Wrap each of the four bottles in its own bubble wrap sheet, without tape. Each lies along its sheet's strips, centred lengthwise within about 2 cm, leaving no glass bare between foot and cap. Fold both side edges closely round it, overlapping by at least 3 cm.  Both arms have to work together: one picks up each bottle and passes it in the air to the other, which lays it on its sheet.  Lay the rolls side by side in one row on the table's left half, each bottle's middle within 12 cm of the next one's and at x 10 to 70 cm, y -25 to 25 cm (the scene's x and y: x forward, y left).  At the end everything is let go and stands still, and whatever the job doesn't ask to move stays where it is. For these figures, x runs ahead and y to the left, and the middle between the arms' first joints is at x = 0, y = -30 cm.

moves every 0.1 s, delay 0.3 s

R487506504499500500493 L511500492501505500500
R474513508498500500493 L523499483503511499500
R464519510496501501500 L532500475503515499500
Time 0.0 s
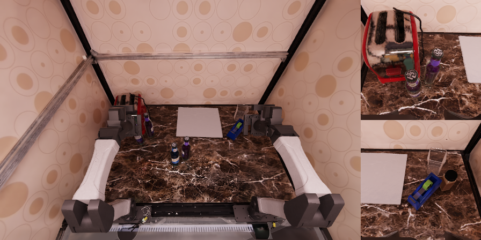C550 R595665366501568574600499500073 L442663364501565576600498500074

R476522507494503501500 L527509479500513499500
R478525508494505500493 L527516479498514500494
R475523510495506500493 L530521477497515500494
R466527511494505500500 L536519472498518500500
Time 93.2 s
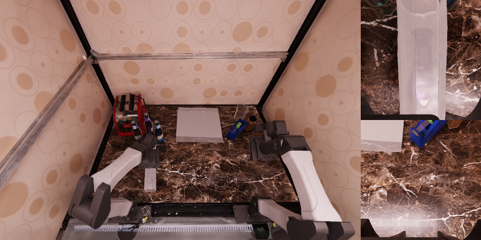C550 R594672328499591541600500502050 L460708330499596528600499508054

L462515489495509502490
L462515489494509501490
L464515489494509500490
L464515489495509500490
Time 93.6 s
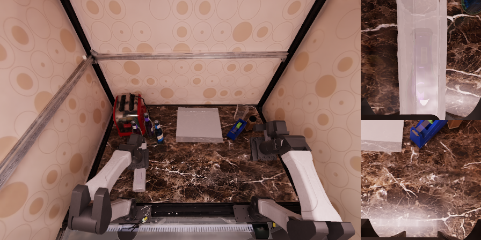C550 R594672328499591541600500502050 L446708330498596528600500509054

L464515489495510500490
L467515491495509500490
L466515493495509499490
L466515495495509498490
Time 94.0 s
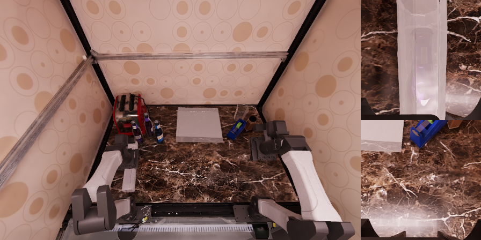C550 R594672328499591541600500502050 L433708329497596528600500509054

L467512498496509499490
L471510503497509499490
L476511504498508499490
L481513503498507499490
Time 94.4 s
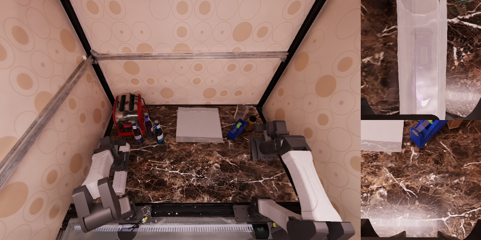C550 R594672328499591541600500502050 L420709326498597525600500508054

L487513501498506498490
L490514502498506498490
L491514503498505498490
L492514502498505498490
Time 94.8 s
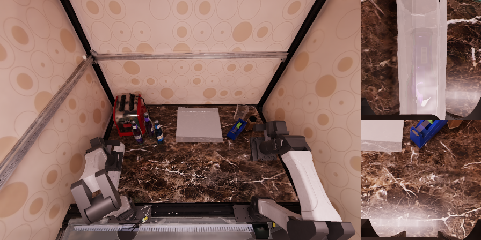C550 R594672328499591541600500502050 L412710326498597525600501505054

L493514501497504498490
L496513501497504498490
L498515502498503498490
L499517502498503498490
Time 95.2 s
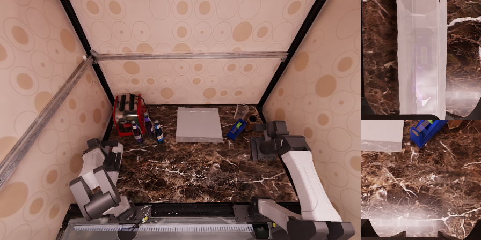C550 R594672328499591541600500502050 L409712326499597526600500503054

L500517500497503498490
L503517496496503497490
L504515496496502497490
L504515496496502497490
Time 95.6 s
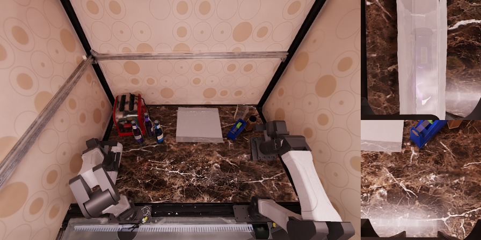C550 R594672328499591541600500502050 L407712328498596527600501502054

L504515495496502497490
L504515495496502497490
L505513495496502497490
L504510495497502498490
L504508495498502498490
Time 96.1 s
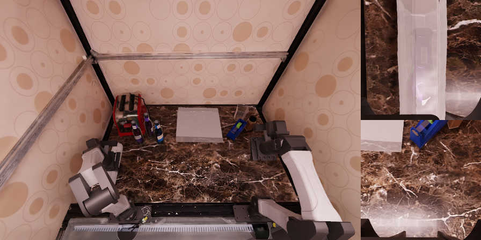C550 R594672328499591541600500502050 L407713328499596526600501502054

L504506495
L504505495
L503504496
L503504496
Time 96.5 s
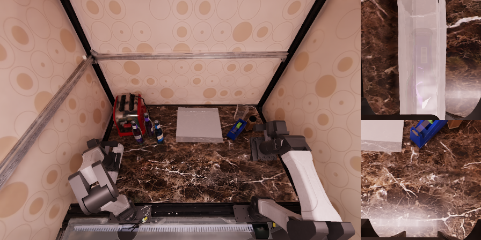C550 R594672328499591541600500502050 L407715328500597525600500501054

L502503496
L502503496
L502503496
L502503496
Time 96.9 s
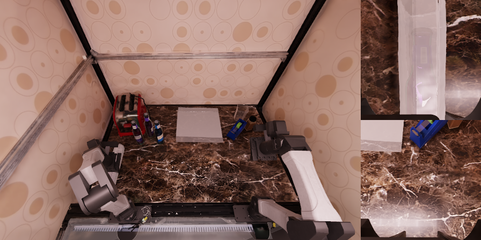C550 R594672328499591541600500502050 L407715328500597525600500500054

L502503497
L502503497
L502503497
L502503497
L502503497
L502503497
R487503508502500500500 L502503497
R474505515503500500500 L502503497
R466509520504502501500 L502503497
R478510512501505500500 L502503497
R479511512501507500500 L502503497498499499506
R475510516502507499500 L502503497
R468512520503506500500 L502503497
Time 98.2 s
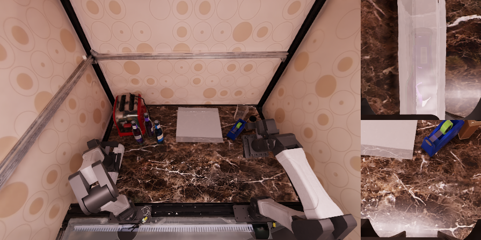C550 R586673333496589545600501508050 L407715328500597525600500500054

R479510513502507500500 L502503497
R479509513503507499500 L502503497498499499519
R475509516504506499500 L502503497498499500519
R467511521504505499500 L500500499499499500511
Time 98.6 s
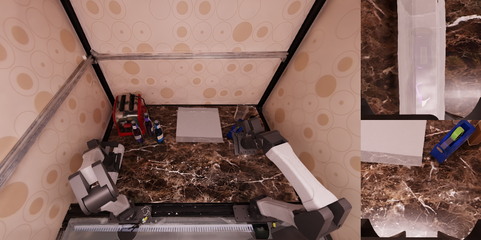C550 R576675339496588548600501506050 L407715328501597525600500500055

R479508515502506499500 L495492506503499502500
R479505517504506500500 L493486508505499505500
R474502522507506501500 L493481510507500506500
R465503526507504501500 L492476510509500507500
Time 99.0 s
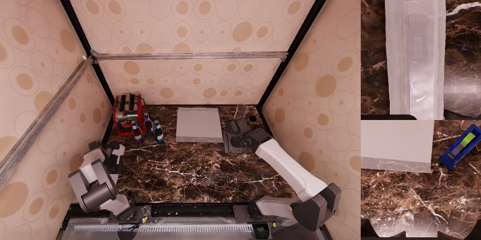C550 R567679343498587550600499505050 L409718325504598521600496500074

R465507526506505501500 L493469509509499507500
R466509527506505501500 L494464508507499506500
R469508525506505501500 L493462510507499505500
R470510525506504501500 L491456513507499505500
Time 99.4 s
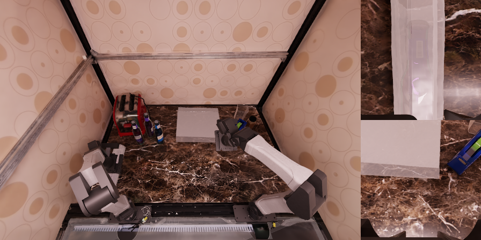C550 R557683349500585553600498503050 L409715326501597525600499500074

R469512526506504501500 L493453513507499505500
R472512524505503501500 L493454513507499505500
R471514524505503501500 L493466512507500505500
R471514524505503501500 L494477511506500505500
